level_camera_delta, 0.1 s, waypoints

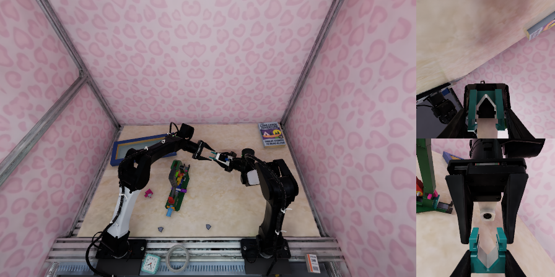R 33 779 519, -84 19 51, 37 -49 79, 36. L 2 772 529, 90 41 -17, 37 -50 78, 48. Camera 884, -1 77 64, 100 2 0

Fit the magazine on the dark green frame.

R500500500501501499464 L474489506500499500501
